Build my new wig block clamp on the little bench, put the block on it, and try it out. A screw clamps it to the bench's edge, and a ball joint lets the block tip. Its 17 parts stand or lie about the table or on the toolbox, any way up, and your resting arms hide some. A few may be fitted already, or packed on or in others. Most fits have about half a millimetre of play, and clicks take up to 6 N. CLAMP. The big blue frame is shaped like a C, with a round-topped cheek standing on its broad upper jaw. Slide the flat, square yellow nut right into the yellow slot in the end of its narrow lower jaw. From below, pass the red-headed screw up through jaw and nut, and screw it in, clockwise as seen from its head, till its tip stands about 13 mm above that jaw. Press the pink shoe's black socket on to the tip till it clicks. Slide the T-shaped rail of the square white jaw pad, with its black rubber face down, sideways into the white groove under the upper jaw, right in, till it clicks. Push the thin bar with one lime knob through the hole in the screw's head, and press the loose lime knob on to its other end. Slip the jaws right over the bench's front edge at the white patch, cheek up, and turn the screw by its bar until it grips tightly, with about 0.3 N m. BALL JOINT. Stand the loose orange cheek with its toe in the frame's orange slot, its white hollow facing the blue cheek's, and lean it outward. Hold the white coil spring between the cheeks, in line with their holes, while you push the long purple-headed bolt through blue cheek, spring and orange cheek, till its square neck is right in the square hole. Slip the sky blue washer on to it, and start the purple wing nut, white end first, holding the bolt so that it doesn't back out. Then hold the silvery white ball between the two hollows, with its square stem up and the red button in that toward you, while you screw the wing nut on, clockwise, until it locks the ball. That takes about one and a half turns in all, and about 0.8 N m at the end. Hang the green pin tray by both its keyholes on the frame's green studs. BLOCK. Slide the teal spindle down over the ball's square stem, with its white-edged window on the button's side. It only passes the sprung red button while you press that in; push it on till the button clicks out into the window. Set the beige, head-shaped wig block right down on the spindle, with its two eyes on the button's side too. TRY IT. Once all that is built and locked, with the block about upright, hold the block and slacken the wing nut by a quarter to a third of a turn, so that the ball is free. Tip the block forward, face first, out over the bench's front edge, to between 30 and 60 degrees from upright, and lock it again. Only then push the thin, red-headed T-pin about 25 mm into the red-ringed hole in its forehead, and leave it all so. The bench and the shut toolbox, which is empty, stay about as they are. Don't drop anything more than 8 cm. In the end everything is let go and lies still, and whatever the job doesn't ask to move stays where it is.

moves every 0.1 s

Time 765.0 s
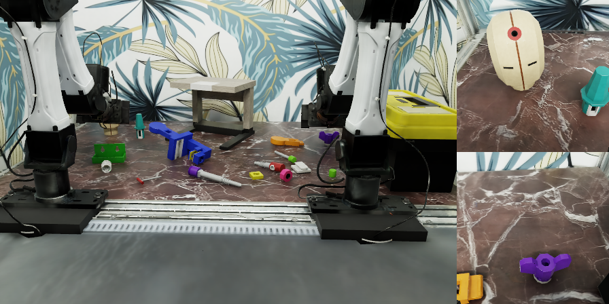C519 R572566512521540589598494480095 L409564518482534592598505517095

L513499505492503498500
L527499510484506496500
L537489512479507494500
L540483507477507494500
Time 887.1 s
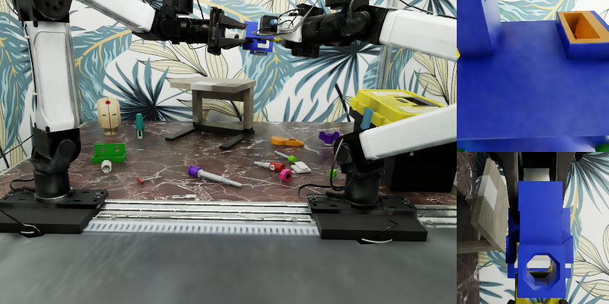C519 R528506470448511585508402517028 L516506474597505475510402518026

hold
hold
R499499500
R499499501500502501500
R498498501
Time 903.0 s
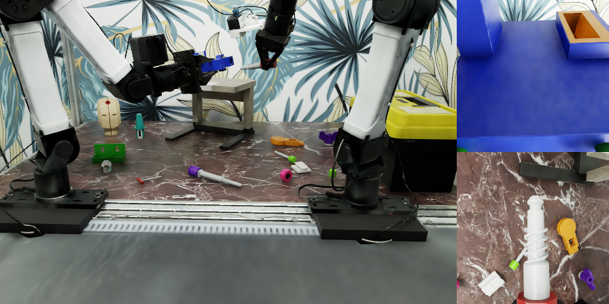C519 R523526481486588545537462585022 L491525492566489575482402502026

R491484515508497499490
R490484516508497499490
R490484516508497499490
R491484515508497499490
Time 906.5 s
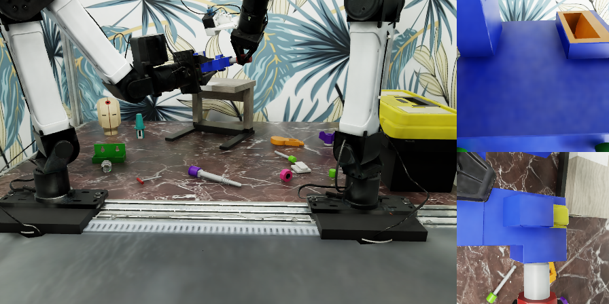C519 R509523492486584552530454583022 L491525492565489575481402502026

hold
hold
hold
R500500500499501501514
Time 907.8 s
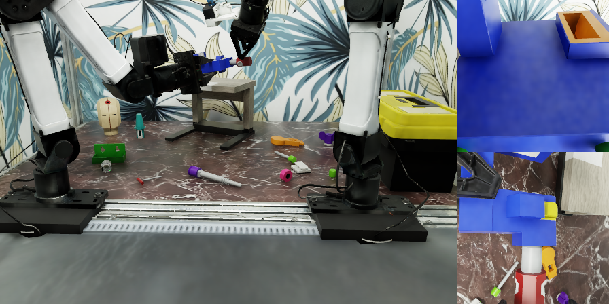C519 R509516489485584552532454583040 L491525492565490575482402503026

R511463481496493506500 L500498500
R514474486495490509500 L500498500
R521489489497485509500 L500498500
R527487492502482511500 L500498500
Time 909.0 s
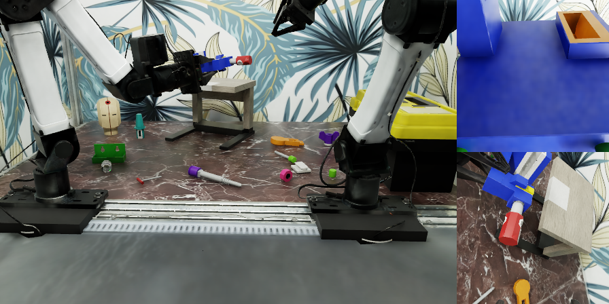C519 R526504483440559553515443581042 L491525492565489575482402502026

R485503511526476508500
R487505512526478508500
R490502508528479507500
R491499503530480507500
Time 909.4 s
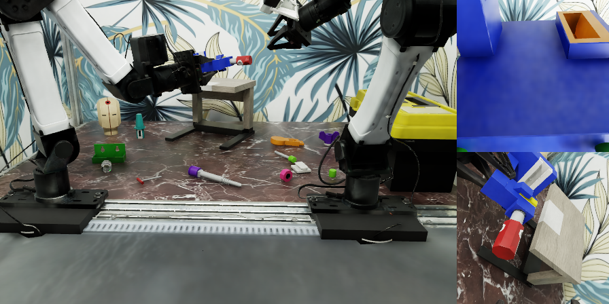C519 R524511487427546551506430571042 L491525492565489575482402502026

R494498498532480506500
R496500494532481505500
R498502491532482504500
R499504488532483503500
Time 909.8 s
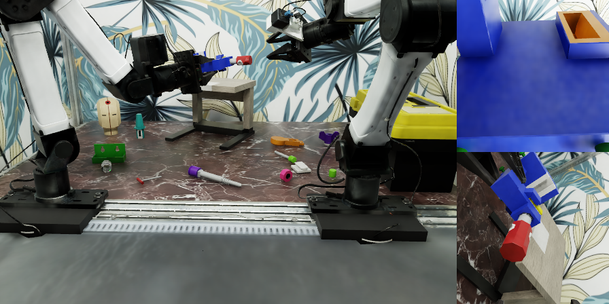C519 R524515487419532549501417556042 L491525492565489575482402502026

R494503490528485502500
R489500493524487501500
R489496495518490500500
R490497497512494500500
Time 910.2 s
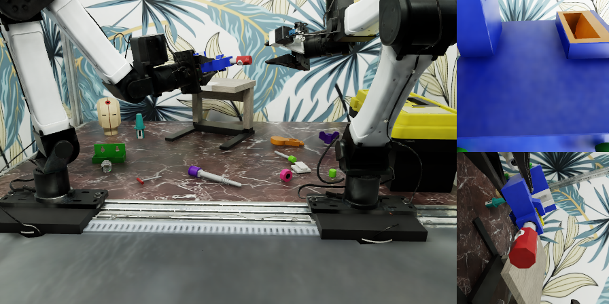C519 R522517486414520547498407537042 L491525492565489575482402502026

R489500498506495500500
R489505499502497500500
R491507500
R492508501498500500500
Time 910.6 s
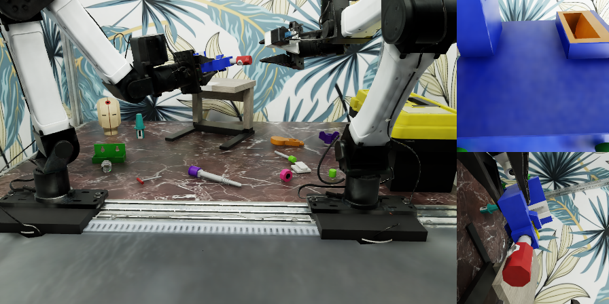C519 R519516485412518544496405531042 L491525492565489575482402502026

R493509502
R495509502497500500500
R498508501
R499507500
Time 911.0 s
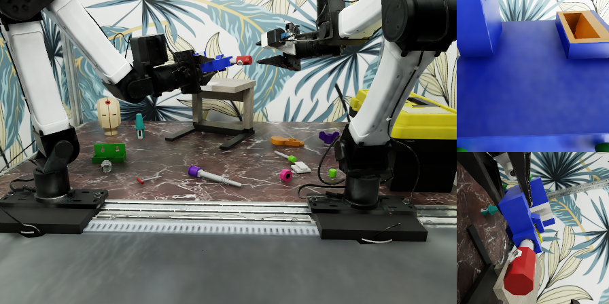C519 R517517486412518544496405532042 L491525492565489575482402502026

R500506499
R500505499
R500505499
R500504499
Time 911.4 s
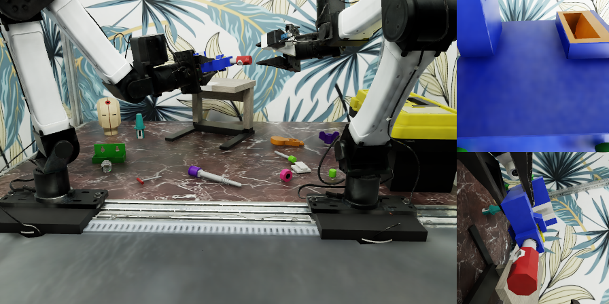C519 R517518486412519544496406533042 L491525492565489575482402502026

R500503499
hold
hold
hold
R493500505506502503500
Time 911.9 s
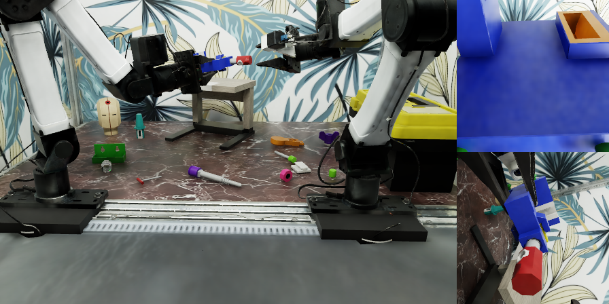C519 R517519486412519543496406533042 L491525492565489575482402502026

R488500509511503506500
R487499511514504507500
R490494513512504506500
R493489511509503504500
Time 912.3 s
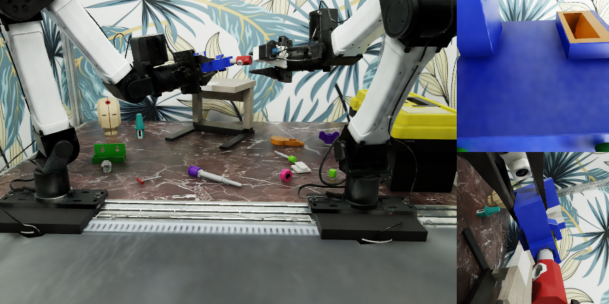C519 R512523488412512546501404527042 L491525492565489575482402502026

R494489508505502502500
R494495505502501501500
R494497505
R494497505500500501500
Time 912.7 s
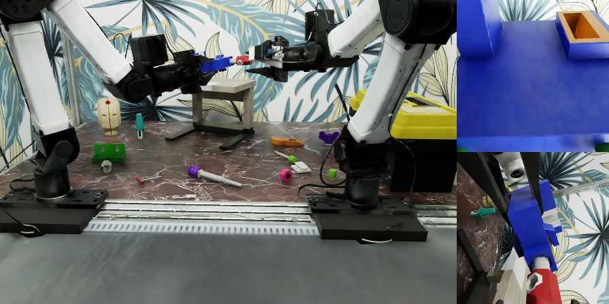C519 R510523489412511546502404526042 L491525492565489575482402502026

R494496505
R496494504
R498492504
R500491504
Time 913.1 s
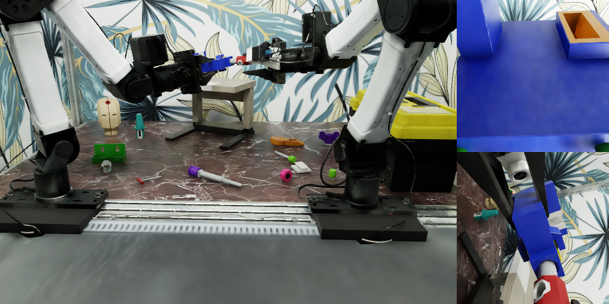C519 R509524489412512545502404528042 L491525492565489575482402502026

R500491504
R500491504
R500492504
R500492503
R500492502
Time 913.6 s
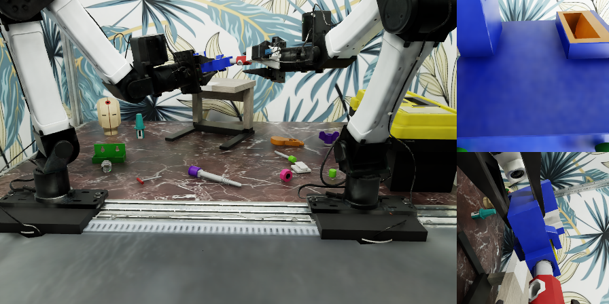C519 R509523489412511546502404527042 L491525492565489575482402502026

R500494501
R500497501
hold
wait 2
R500500500500500500495
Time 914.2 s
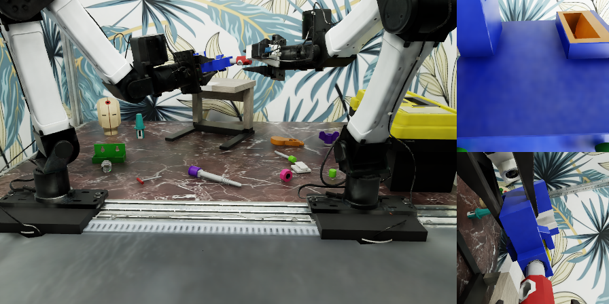C519 R509522490412510546503403526041 L491525492565489575482402502026

R500500500500500500495
R500500500500500500494
R500500500500500500494
R500500500500500500494
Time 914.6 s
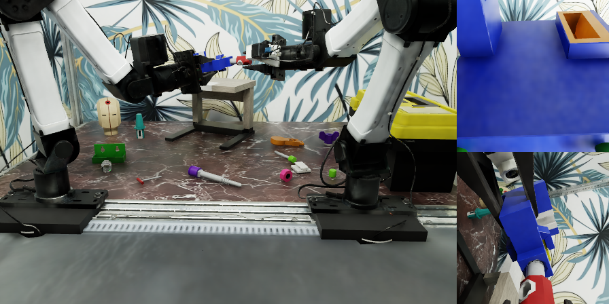C519 R509522490412510546503403526032 L491525492565489575482402502026

R500500500500500500494
R500500500500500500494
R500500500500500500494
R500500500500500500494
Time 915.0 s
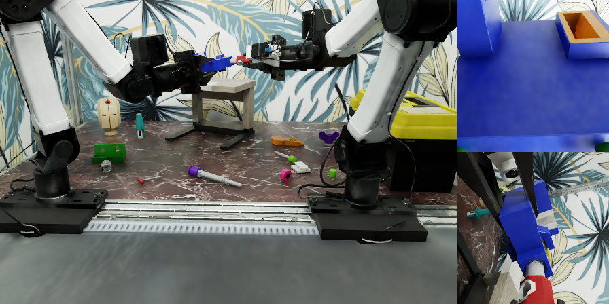C519 R509522490412510546503403526025 L491525492565489575482402502026

R500500500500500500494
R500500500500500500494
R500500500500500500495
R500500500500500500495
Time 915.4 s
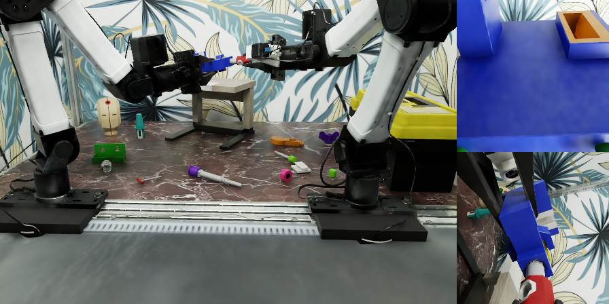C519 R509522490412510546503403526022 L491525492565489575482402502026

R500500500500500500507
hold
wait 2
R499502500499500499500
R499503500497500497500
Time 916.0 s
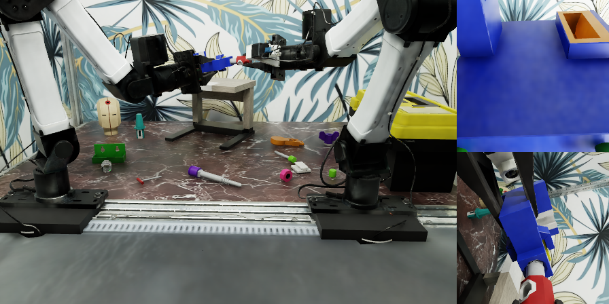C519 R509522490412510546503403526022 L491525492565489575482402502026

R498503501497499497500
R497504501497499496500
R497505500497499496500
R497505500498499495500
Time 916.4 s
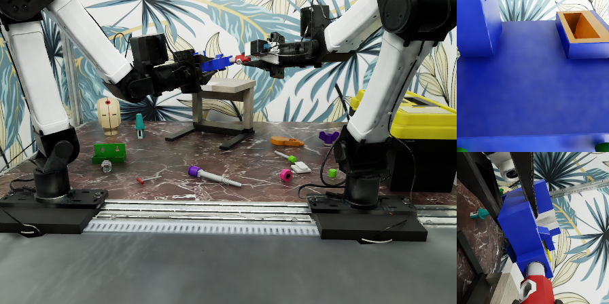C519 R508521490412513545501404528022 L491525493565489575481402502026

R497505500498499495500
R496505500498499495500
R496503500499499496500
R496501500500499496500
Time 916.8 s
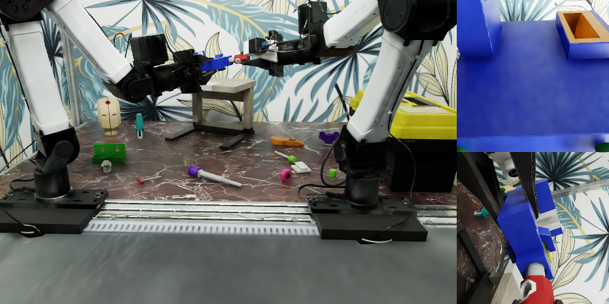C519 R507521491412516545498405530022 L491525493564489576481402502026

R496502500481502506500 L501501499
R496502500462505517500 L501501498
R497503499446508526500 L502501498
R497503499437510530500 L502501497
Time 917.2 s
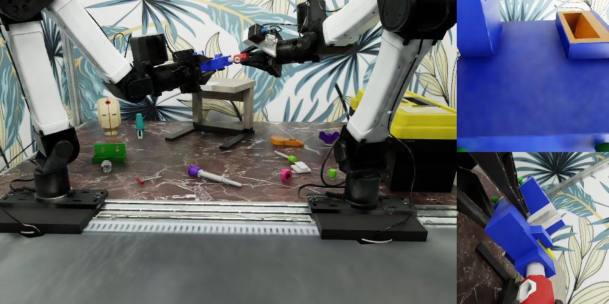C519 R507521492412517545514420558022 L490525493564489576481402502026

R497503499433511532500 L502501497
R496502499431511534500 L502501497
R496502498430511534500 L502501497
R496502499429511535500 L502501497
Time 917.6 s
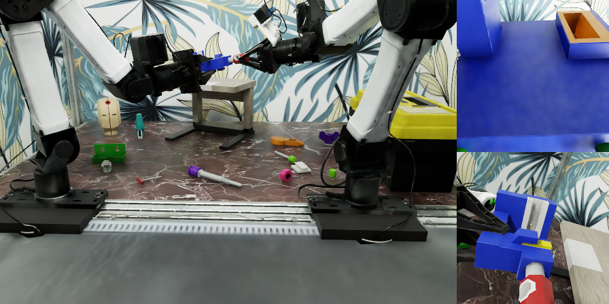C519 R507521492412518545538470587022 L490525493564489576481402502026

R496502499429512535500 L502501497
R496502499429512535500 L502501498
R496501499430512535500 L502501498
R496501499430512535500 L502501498
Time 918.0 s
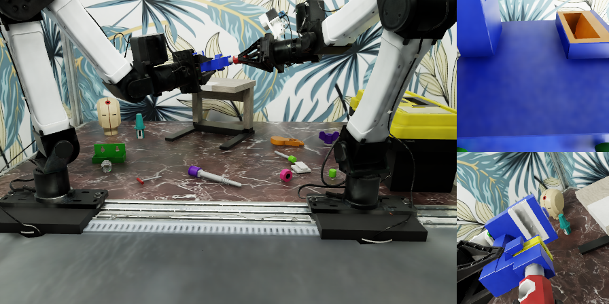C519 R507521492412518544547552572022 L490525493564489576481402502026

R497501499430512535500 L502501498
R497501499431512535500 L502501498
R496501500431512534500 L502501498
R496502500431512534500 L501501498
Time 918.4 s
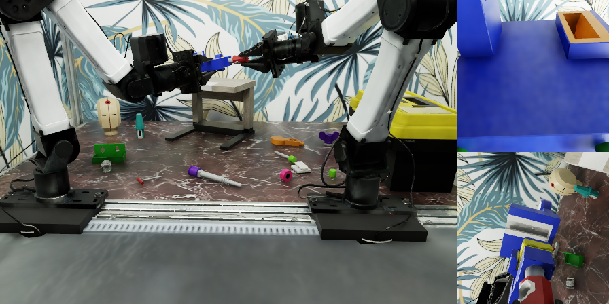C519 R507522492412518544530593523022 L490525493564489576481402502026

R496501500431511534500 L501500498
R496501500431511535500 L501500498
R496501500450508525500
R497501500470505515500
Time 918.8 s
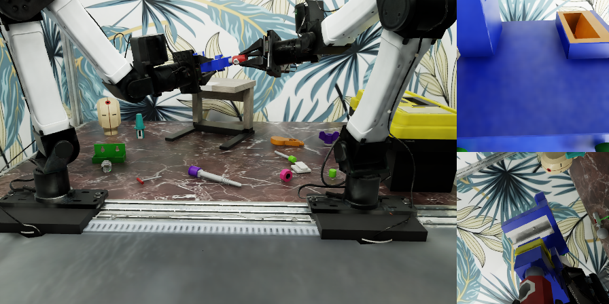C519 R507522492412518543496590456022 L490525493564490576482402502026

R497501500486502507500
R497500499494500503500
R497500499
R497500499
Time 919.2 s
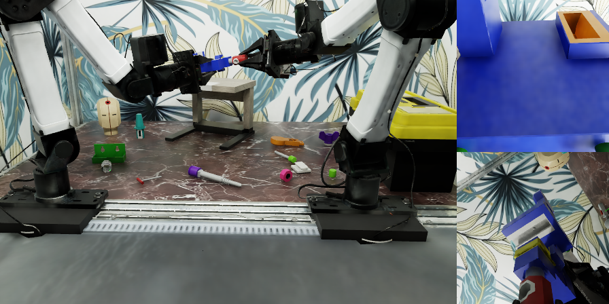C519 R507522492412518543491585448022 L490525493564490576482402502026

R497500500
R497500500
R498499500 L501498499
R498499499 L501498499
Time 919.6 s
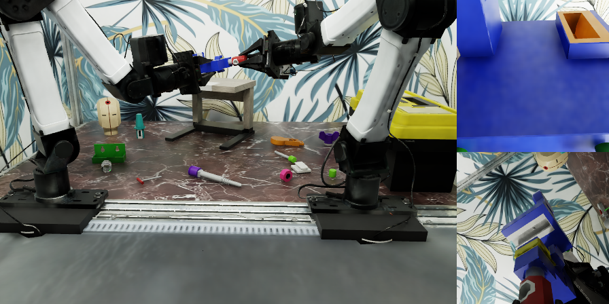C519 R506523492412518543491584447022 L490526493564490576482402502026

R498499499 L502498499
R499499499 L502498499
R499499499 L502497499
L502498499
L502497499
L502498499
L502498499
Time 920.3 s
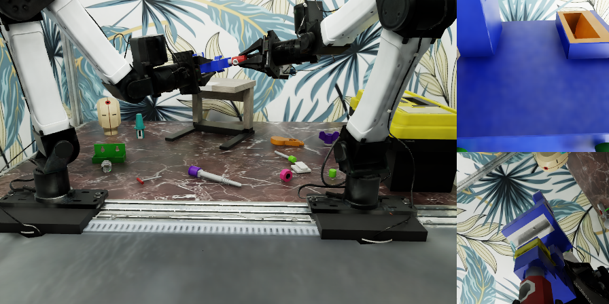C519 R506523492412518543491584447022 L490526493564490576482402502026

R499499499501500500515 L502498499
R499499499501500500515 L502498499
R501499500501500500509 L498498502
R505498503 L487498514499492499490
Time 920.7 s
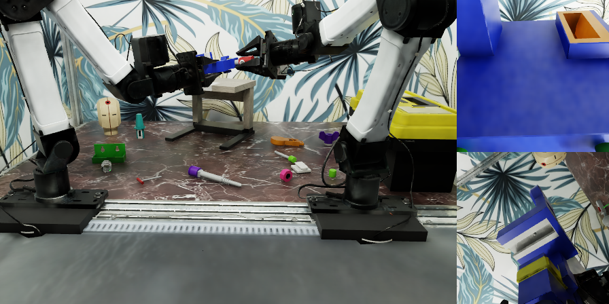C519 R505523491411518542492584447036 L494525489571490570483402503026

R505498503 L487498514499492499490
R503498502 L489498512499492499490
R503499501521497490500 L490498510499493499490
R502500501541493480500 L492498508499494499490
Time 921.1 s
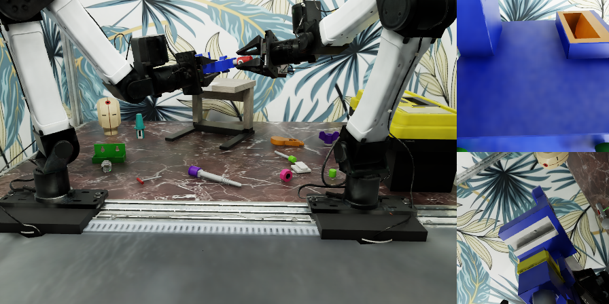C519 R505523491411518542497589455036 L493525490569490572483402503026

R502500500556490472500 L494498506499495499490
R502500500564489468500 L496498504500497499490
R502500500569488466500 L498498502
R502500500571487465500 L500498501
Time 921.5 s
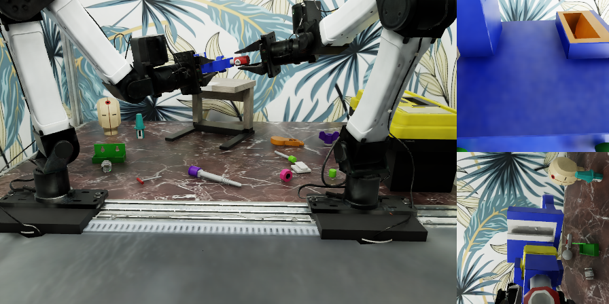C519 R505522492411518542522597504036 L491526492566490575482402503026

R502500500572487465500 L501498500
R501500500572487464500 L501498499
R501500499552491474500 L501498499
R501501499532494484500 L501498499
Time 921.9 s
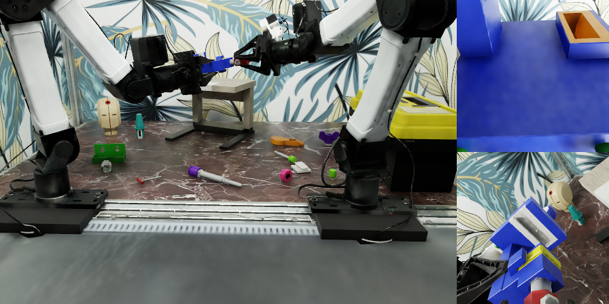C519 R505522492411518542544559567036 L491526492566490575482402503026

R501501499516497492500 L501498499
R501501499508499496500 L501498499
R501502499504499498500 L501498499
R501502499 L501498499
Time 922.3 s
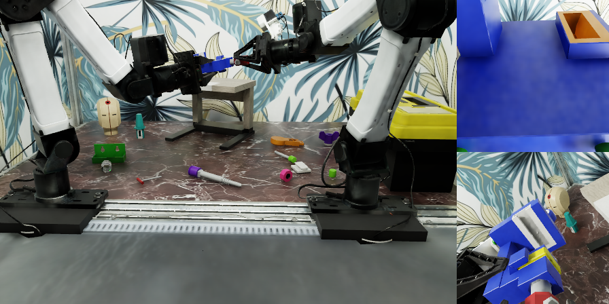C519 R505521492411518543545549574036 L491525492566490575482402503026

R501503499
R501503499
R501503499
R500503498
R500503498
R500503498
R500503498
R503503498497500500500
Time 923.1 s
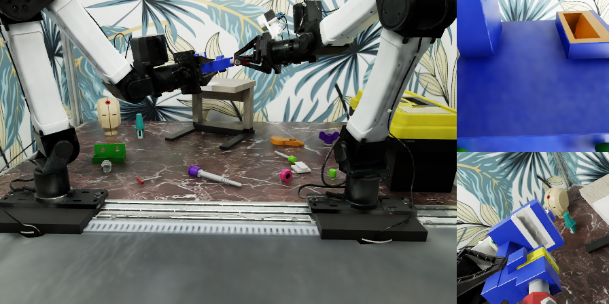C519 R505521492411518543546549575036 L491525492566490575482402503026

R506502499497501500500
R508502499497502501500
R506502498497501501500
R503502497497500501500
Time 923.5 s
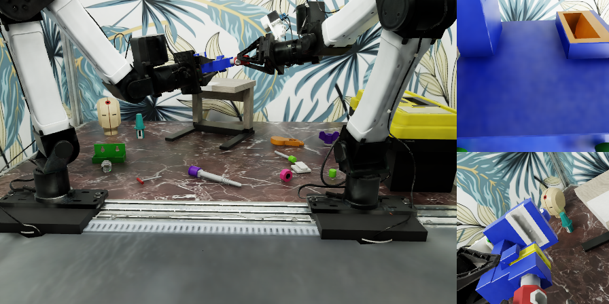C519 R507522493412518544547549574036 L491525492566490575482402503026

R501500497
R500500498498500500495
R500500498498500500495
R501500498498500500494
